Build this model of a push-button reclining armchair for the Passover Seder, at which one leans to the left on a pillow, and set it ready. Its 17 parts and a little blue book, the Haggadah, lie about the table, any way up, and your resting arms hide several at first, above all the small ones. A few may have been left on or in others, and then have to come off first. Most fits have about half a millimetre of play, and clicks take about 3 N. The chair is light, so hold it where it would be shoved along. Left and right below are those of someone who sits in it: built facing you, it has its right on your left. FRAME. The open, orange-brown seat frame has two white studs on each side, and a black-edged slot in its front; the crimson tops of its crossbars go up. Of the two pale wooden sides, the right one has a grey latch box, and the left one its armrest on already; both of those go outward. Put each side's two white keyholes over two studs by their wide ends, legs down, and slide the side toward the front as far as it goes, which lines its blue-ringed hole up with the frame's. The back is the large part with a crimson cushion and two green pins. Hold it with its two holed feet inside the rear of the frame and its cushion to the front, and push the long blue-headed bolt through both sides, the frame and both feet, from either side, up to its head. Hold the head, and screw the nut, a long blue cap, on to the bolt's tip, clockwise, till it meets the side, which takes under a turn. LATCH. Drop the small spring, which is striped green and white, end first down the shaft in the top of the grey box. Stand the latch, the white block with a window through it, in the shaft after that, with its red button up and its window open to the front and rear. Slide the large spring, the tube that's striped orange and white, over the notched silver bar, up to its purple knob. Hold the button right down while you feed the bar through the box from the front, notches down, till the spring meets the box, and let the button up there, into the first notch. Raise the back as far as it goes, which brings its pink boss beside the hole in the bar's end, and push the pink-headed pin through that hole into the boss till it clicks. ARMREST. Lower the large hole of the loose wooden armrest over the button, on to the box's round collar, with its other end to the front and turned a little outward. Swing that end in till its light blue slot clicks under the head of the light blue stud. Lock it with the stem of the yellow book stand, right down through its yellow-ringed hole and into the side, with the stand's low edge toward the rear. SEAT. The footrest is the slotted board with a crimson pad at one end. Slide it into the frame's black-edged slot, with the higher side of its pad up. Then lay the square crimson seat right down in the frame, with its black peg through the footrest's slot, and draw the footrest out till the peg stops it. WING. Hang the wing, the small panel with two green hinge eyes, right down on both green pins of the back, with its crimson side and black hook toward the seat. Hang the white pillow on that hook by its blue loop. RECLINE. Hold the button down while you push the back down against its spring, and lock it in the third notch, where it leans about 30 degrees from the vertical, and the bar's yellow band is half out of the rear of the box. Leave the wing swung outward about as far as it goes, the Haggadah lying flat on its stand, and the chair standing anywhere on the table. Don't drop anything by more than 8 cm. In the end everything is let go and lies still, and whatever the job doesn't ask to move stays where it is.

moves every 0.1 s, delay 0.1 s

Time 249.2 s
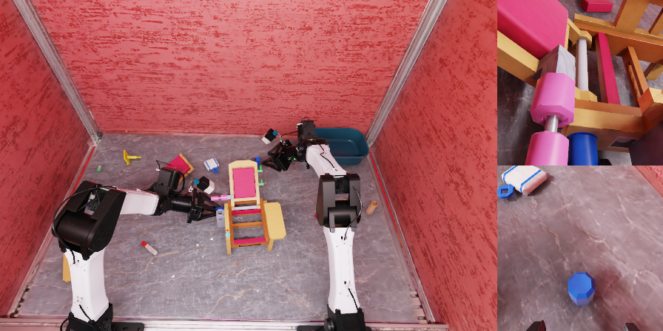C551 R521705425428560534542499591045 L481705368594535498508475403018

R494506502499499500500
R488510504
R488510504
R487510504
R490506505
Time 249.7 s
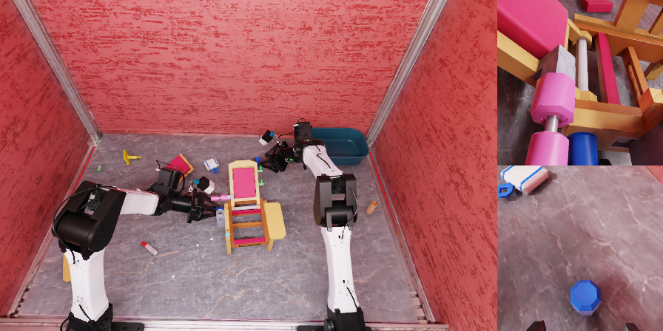C551 R518708425427560532541501591045 L481705368594535498508475403018

R492503508
R494503509
R495502510504501499500
R495502510504501499500
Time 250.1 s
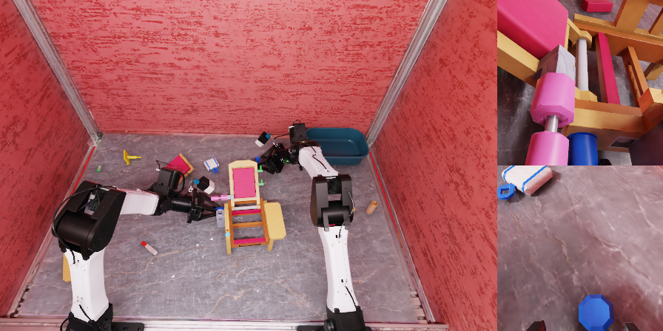C551 R515710426426560531540503591045 L481705368594535498508475403018

R495503510504501499500
R495503511504501499500
R497502510504501499500
R499500509503501498500
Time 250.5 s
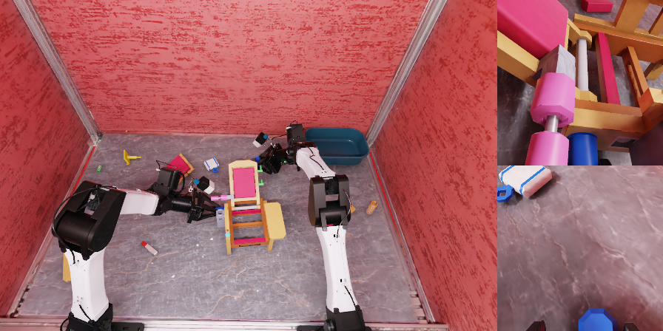C551 R513712426426560530540503592045 L481705368594535498508475403018

R501498508503502498500
R502497508503502498500
R502499505503502498500
R503499505503502498500
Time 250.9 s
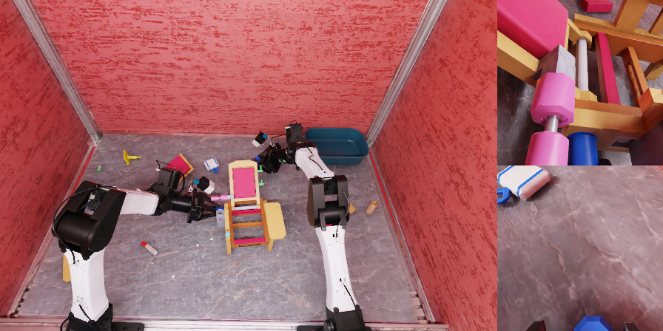C551 R512712427426559531540502592045 L481705368594535498508475403018

R502499505503501498500
R502500503
R501499502
hold
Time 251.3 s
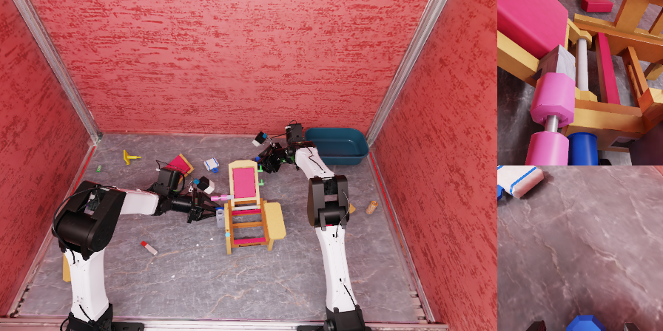C551 R513712428427560532541500591045 L481705368594535498508475403018

hold
hold
hold
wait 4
R500499500500500501465
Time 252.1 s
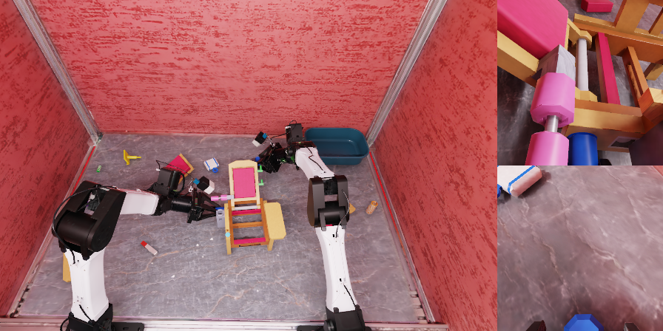C551 R513712428427560533541500591045 L481705368594535498508475403018

R500498500500500501465
R500499500500500501481
R500499500500500501490
R500499500500500500490
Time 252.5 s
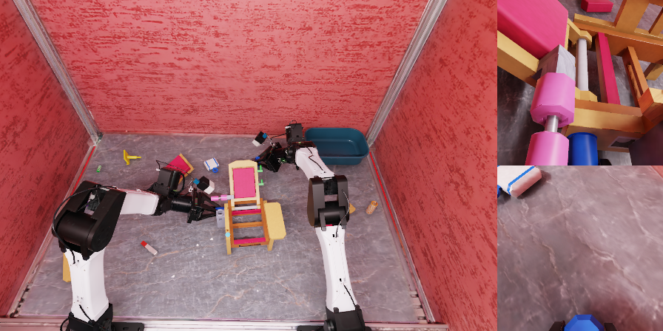C551 R513712429427560533541499591020 L481705368594535498508475403018

R500499499499500500490
hold
hold
hold
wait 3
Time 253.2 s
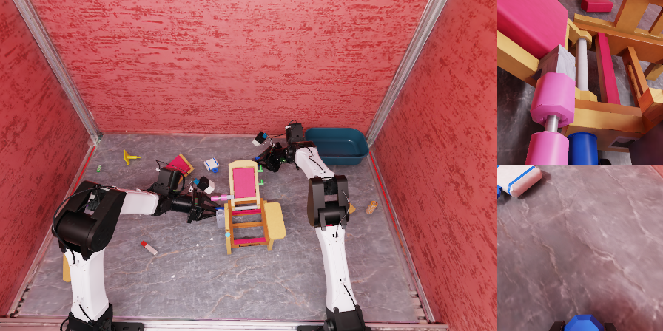C551 R513712428427560533541499591020 L481705368594535498508475403018

hold
hold
hold
R500493500
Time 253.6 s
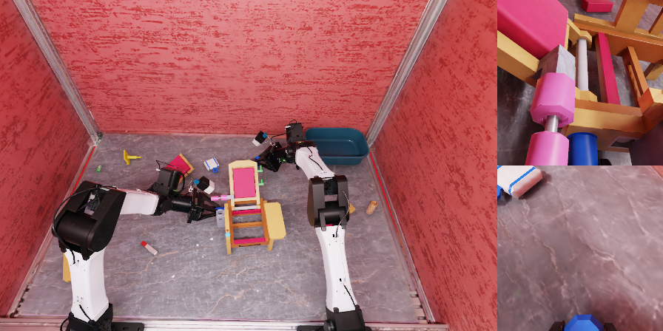C551 R513712428427560533541500591021 L481705368594535498508475403018

R500485500
R503473501500501501490
R505465502499503502490
R509453501496507505490
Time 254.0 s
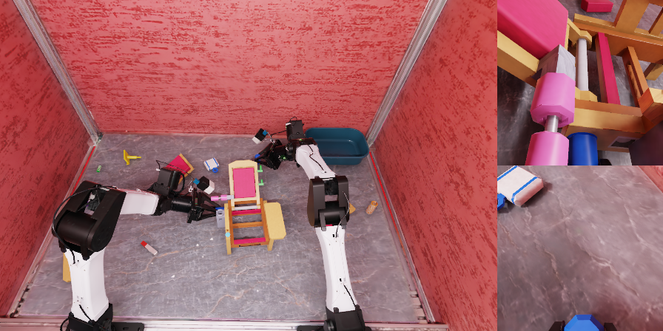C551 R513708429427560533541500591021 L481705368594535498508475403018

R511441501493510507490
R514435498490514510490
R517430498490517512490
R519441493488519514490
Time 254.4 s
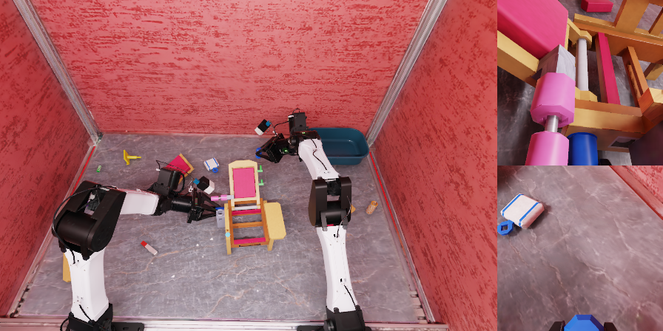C551 R514698429427559535549509587021 L481705368594535498508475403018

R519457490487519515490
R517473489487519515490
R516480491488519516490
R517481491489519516490
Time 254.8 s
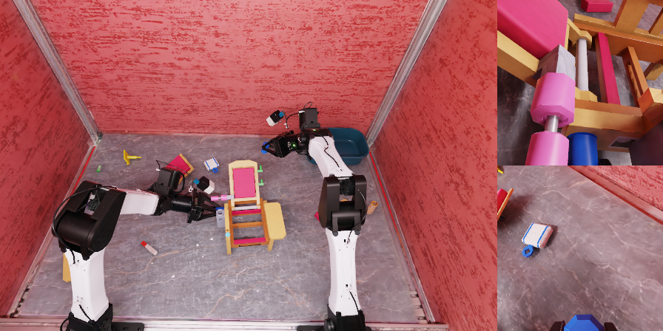C551 R519688424427556540562528574021 L481705368594535498508475403018

R517477491491518517490
R517473491493518517490
R517473490494518518490
R517474488493518518490
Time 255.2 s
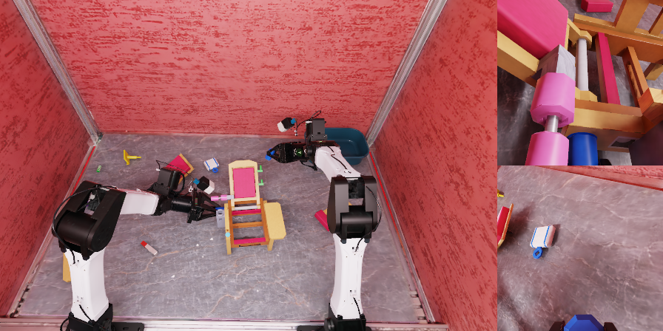C551 R523690419427553543568546557021 L481705368594535498508475403018

R517476487493517518490
R517477487493517518490
R517478486493516518490
R517479484493516519490
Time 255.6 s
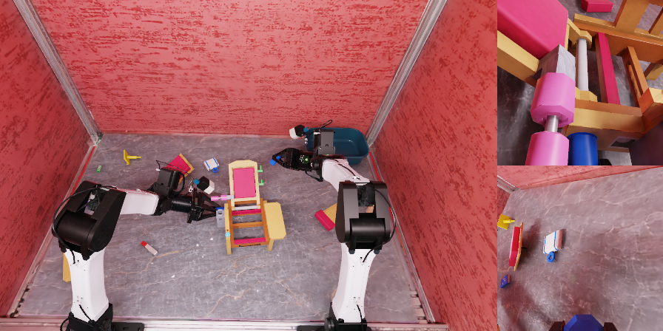C551 R528689412428548549568563537021 L481705368594535498508475403018

R517479483493516519490
R517480481493515519490
R517480481493515519490
R517481481493514520490
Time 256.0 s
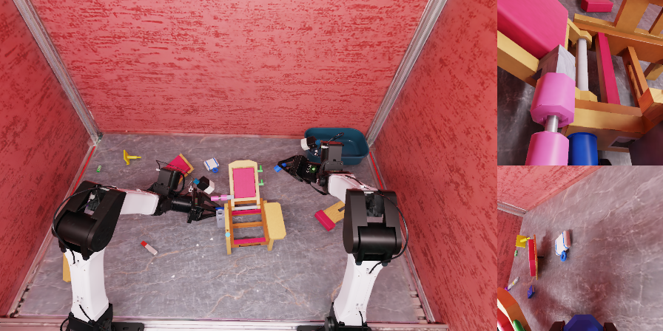C551 R532689403428542555558580514021 L481705368594535498508475403018

R517483480493514520490
R516487478493513520490
R516489477493513520490
R515492475493513520490
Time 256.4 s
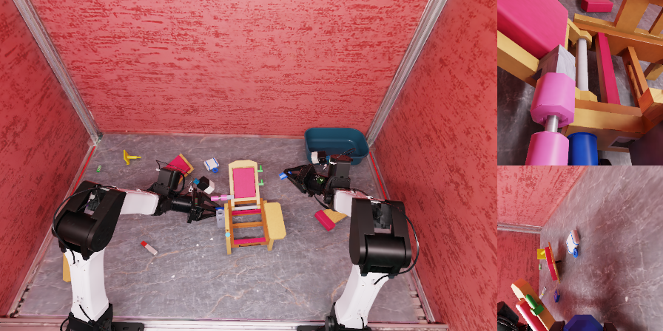C551 R536690396429537559545589497021 L481705368594535498508475403018

R515493475493512520490
R513500475495511519490
R511507477497510517490
R508504483500508513490
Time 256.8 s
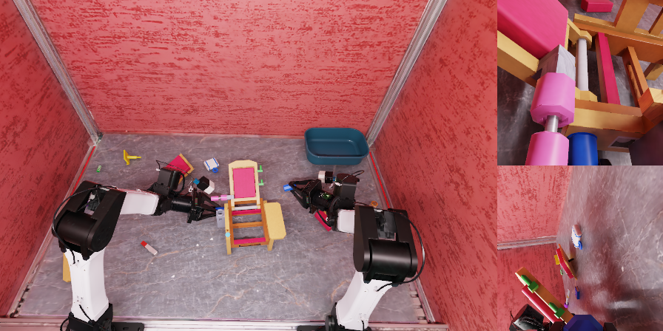C551 R539695385430532564523595478020 L481705368594535498508475403018

R507507487501506510490
R506510490502505508490
R506514489502505507490
R505514489502504506490
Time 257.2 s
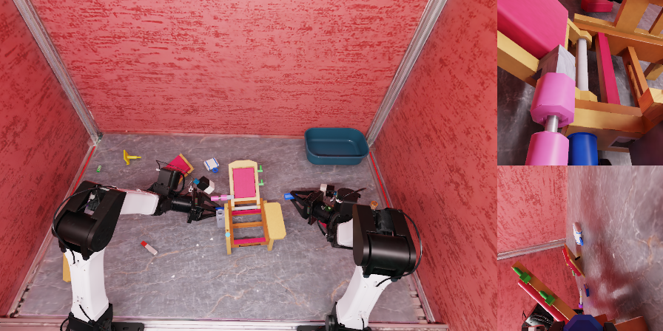C551 R540699380430527566512596473020 L481705368594535498508475403018

R505508492503504504490
R505502494504503503490
R505500495505503502490
R502499495504503501490
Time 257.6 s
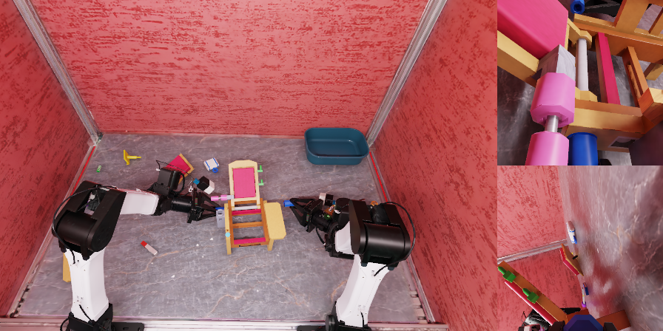C551 R540705377430526567506595470020 L481705368594535498508475403018

R498499495503502501490
R496498496503502500490
R495498498503502500490
R495500497503503499490
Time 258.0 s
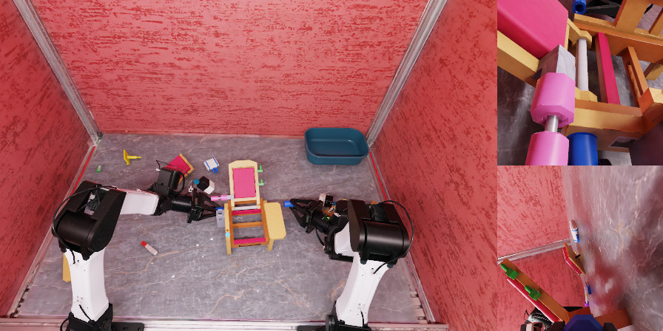C551 R539705376430523567504596471020 L481705368594535498508475403018

R498501497502503499490
R501501498502504499490
R503500499502504499490
R503500499502504499490
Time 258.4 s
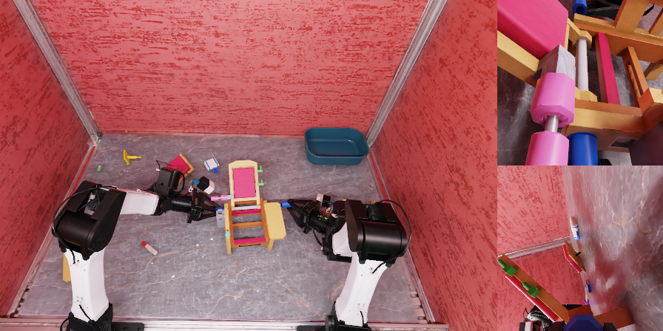C551 R538705376429523567504596472021 L481705368594535498508475403018

R503501499502503499490
R503501498502503499490
R502501499502502499490
hold
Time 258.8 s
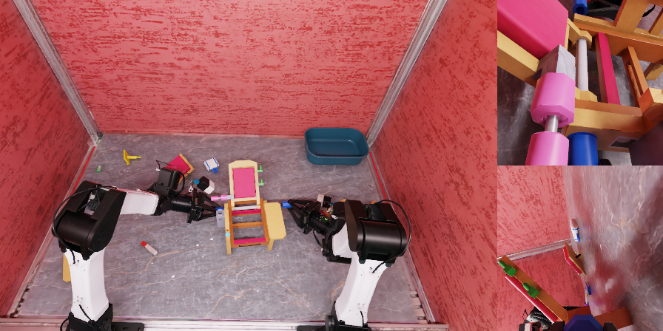C551 R538705376430523568504596472021 L481705368594535498508475403018

hold
hold
hold
hold
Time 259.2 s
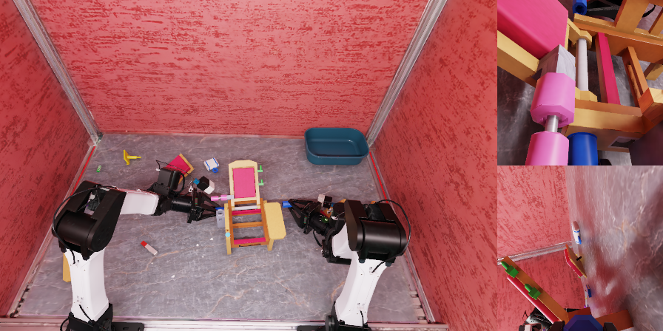C551 R539705376432522569505596474021 L481705368594535498508475403018

hold
R497501498
R494501498
R492501498499500501490
R493500499
R494500499
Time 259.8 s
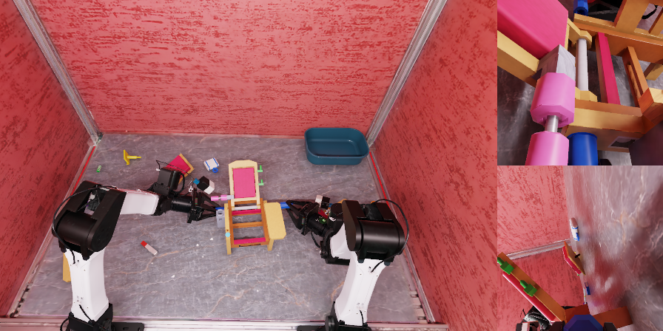C551 R536706375431523569505596473021 L481705368594535498508475403018

R495499500
R494499500
R494499501
R495499500
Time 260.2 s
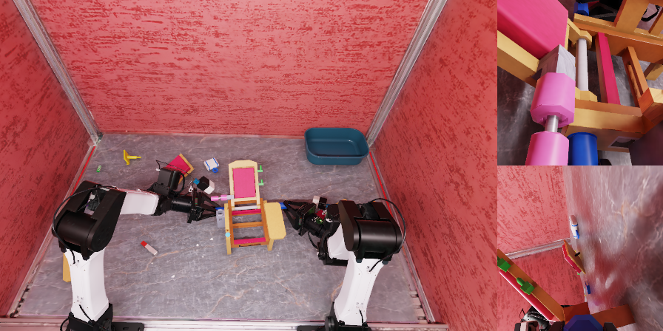C551 R534706374431522569505596473021 L481705368594535498508475403018

R495499500
R495499500
R494499500
R497499500
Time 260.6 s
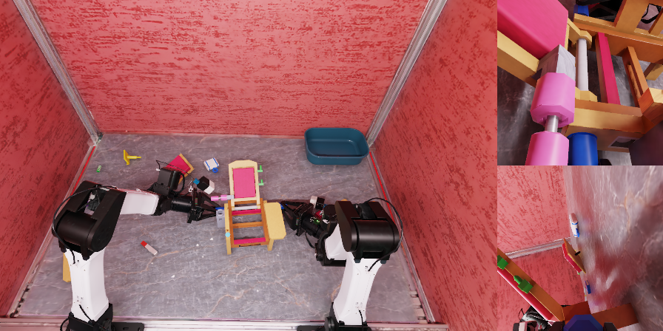C551 R532706374431522569504596473021 L481705368594535498508475403018

R499500501
hold
hold
hold
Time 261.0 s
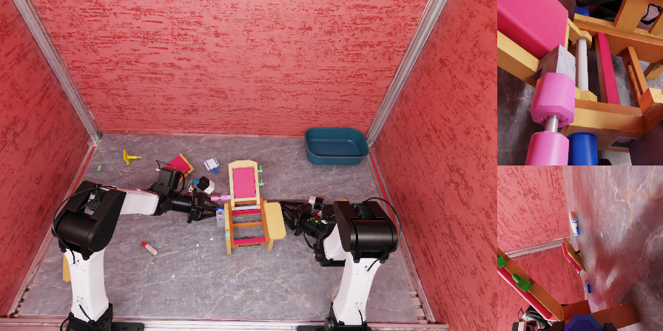C551 R531706374431522569504596473021 L481705368594535498508475403018

hold
R499499500500500501505 L500500499500500500504
R497499500 L500500500
R495499500
R494499499
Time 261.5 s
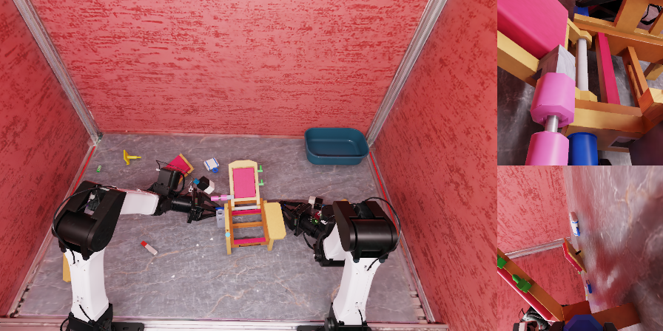C551 R530706374431522569504596473021 L481705368594535498508475403018

R495499499
R496499499
R495500499
R495500499500501500500
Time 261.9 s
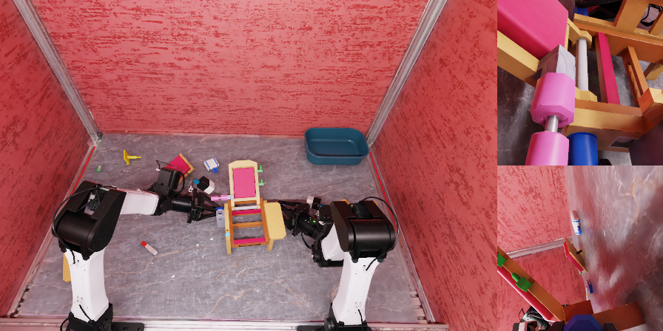C551 R529705374431521569503596474021 L481705368594535498508475403018

R496500499
R497501499
R497501499
R497501499
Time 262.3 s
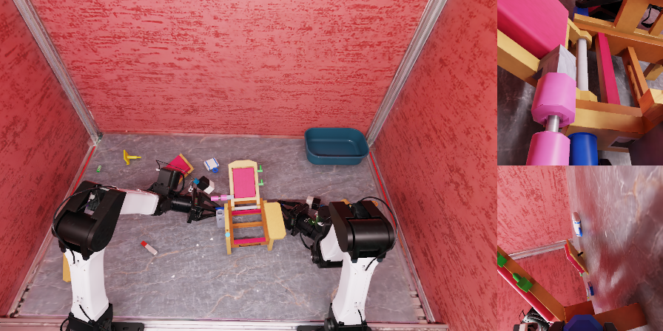C551 R529705374432521570503596474021 L481705368594535498508474404018

R497501499
R497501499
R497501499
R497501499
R498501499
R498501499
R498501499
R498501499
R498501499
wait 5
R499501499492499498500
R499501499484499497500
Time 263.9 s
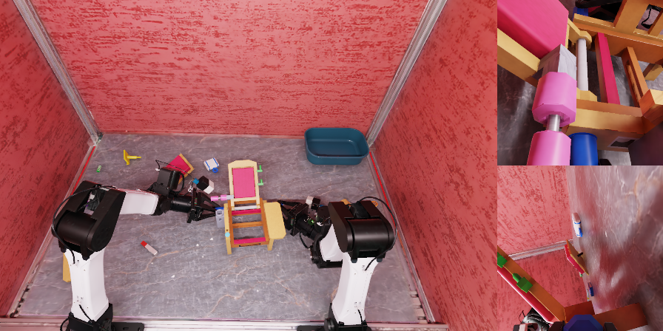C551 R528705374432521570503596474021 L481705368594535498508474404017

R499501499476499496500
R499502499473499495500
R504502499472500494500
R504502498472500494500
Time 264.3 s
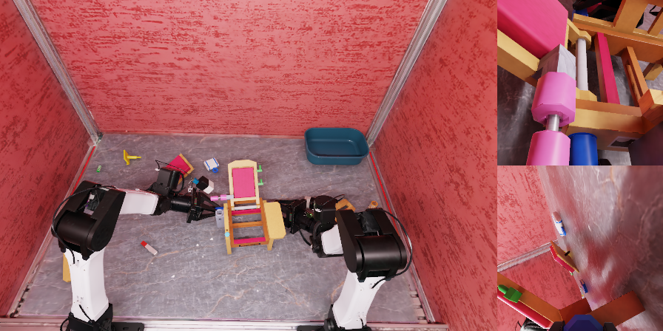C551 R527705374432535564505590456021 L481705368594535498508474404017

R504502498472501494500
R504502497472501494500
R504502496472501494500
R505502495472501494500
